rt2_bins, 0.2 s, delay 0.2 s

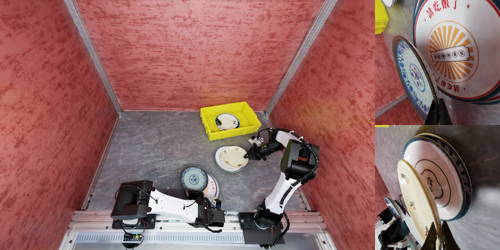R 310 -292 76, -2 69 -72, -13 -71 -69, 6. L 108 17 85, 72 2 -69, -69 8 -72, 5. Camera -121 59 889, 64 -1 -77, 0 -100 1

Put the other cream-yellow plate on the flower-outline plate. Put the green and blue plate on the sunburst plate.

0 128 128 128 128 129 128 255 122 125 128 129 128 123 255
